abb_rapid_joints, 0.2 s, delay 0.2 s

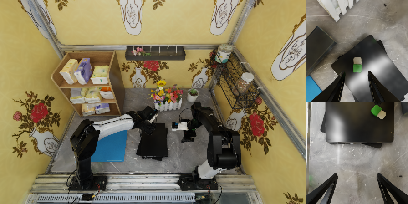R joints 0 90 60 -63 -26 -93, 256 -237 92, -3 43 -90, 100 3 -1, 89. L joints -50 111 82 -36 -4 -12, 310 -38 83, 33 -27 -90, -60 -80 2, 51. Camera -136 -64 882, 64 1 -77, 0 -100 -1
T_ROB_R: MoveAbsJ [-0.4,89.6,60.3,-62.6,-25.7,-92.6], vmax, fine, tool0;
T_ROB_R: g_MoveTo 88.8;
T_ROB_L: MoveAbsJ [-50.3,111.3,82.4,-36.1,-4.1,-11.8], vmax, fine, tool0;
T_ROB_L: g_MoveTo 50.8;

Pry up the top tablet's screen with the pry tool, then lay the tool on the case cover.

T_ROB_R: MoveAbsJ [-0.4,89.4,60.2,-62.3,-25.7,-92.4], vmax, fine, tool0;
T_ROB_L: MoveAbsJ [-50.9,113.4,82.0,-35.7,-5.0,-12.2], vmax, fine, tool0;
T_ROB_L: g_MoveTo 51.4;
